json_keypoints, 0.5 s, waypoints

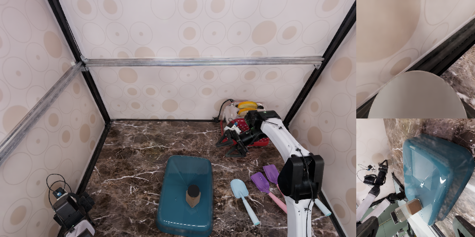R 406 -110 183, -16 81 -56, -1 -57 -82, 88. L 200 537 57, 51 61 -61, 76 -65 0, 81. Camera -50 65 847, 70 4 -72, 3 -100 -2
{"right": {"points": [425.3, -207.6, 249.6, 406.2, -79.5, 227.0, 404.9, -140.5, 138.4]}, "left": {"points": [138.2, 464.5, 129.4, 238.5, 504.4, 56.5, 161.3, 570.2, 56.9]}}

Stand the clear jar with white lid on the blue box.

{"right": {"points": [425.3, -207.6, 249.7, 406.1, -79.3, 227.4, 404.9, -140.6, 138.2]}, "left": {"points": [143.3, 470.4, 134.5, 245.8, 512.4, 65.7, 168.0, 578.8, 66.4]}}
